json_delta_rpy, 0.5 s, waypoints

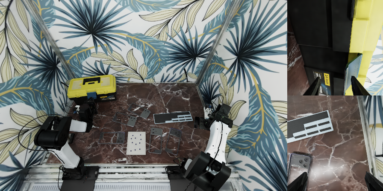R 235 -433 154, 41 -8 -91, -18 -98 1, 93. L 448 317 116, 96 17 -22, 22 4 98, 52. Camera -110 -61 878, 62 -1 -78, -1 -100 0

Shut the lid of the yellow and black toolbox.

{"right": {"position": {"x": 0.0, "y": -0.1, "z": 0.1}}, "left": {"position": {"x": 15.7, "y": -0.1, "z": -14.7}, "rotation": {"roll": -1.8, "pitch": 10.2, "yaw": -0.1}}}
